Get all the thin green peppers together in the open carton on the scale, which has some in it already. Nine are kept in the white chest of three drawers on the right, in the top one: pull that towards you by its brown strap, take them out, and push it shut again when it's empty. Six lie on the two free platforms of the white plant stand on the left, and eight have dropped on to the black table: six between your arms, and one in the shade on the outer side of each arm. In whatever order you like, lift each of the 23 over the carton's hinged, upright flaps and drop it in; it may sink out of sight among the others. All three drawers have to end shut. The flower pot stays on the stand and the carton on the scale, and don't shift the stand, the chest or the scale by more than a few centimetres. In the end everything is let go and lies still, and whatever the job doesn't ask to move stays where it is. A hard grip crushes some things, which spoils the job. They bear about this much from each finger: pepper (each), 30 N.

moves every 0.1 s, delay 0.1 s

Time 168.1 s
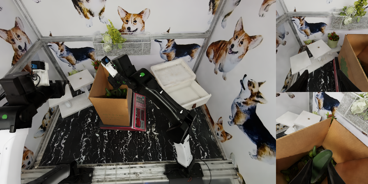C549 R462616381442552563563480575029 L405602357494539592600499507060

R503442515516506516500
R503444513515506516500
R502451511513505515500
R501462509510503512500
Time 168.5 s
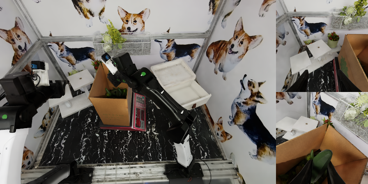C549 R462611383441545567566478572029 L405602357494539592600499507060

R501469505508502510500
R500474502506501509500
R500479501505501507500
R500487501503500505500
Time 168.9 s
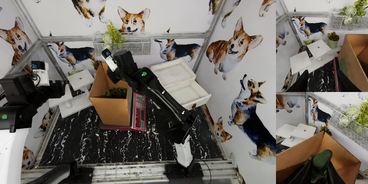C549 R462604384440536571569478569029 L405602357494539592600499507060

R499497501
R498505502
R498509501
R498510501498499498500
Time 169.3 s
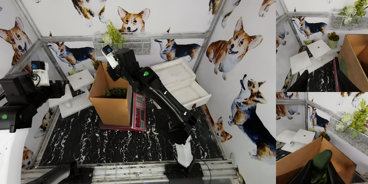C549 R462600384439531573570480568029 L405602357494539592600499507060

R498509500498499498500
R499506500
R499504500
R499504500
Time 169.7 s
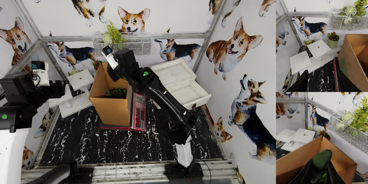C549 R462601385439532572570480568029 L405602357494539592600499507060

R499504500
R499504500
R499504500
R499503500
R499502500
hold
